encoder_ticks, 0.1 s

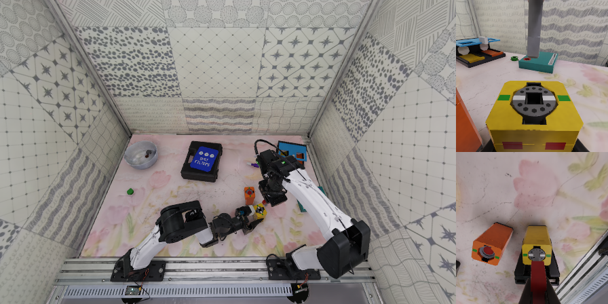R joints 25 80 76 -83 1 91, 215 -208 174, 3 1 -100, -92 -38 -4, 11. L joints -68 134 49 80 -1 0, 204 -180 48, 40 -91 -8, -92 -40 1, 52. Camera -106 -40 878, 63 -1 -78, -1 -100 1
2327,2961,2915,1101,2054,3088,11,1279,3573,2608,2960,2034,2052,52

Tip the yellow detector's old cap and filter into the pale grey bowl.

2357,2970,2929,1080,2061,3128,0,1281,3581,2612,2960,2052,2061,40
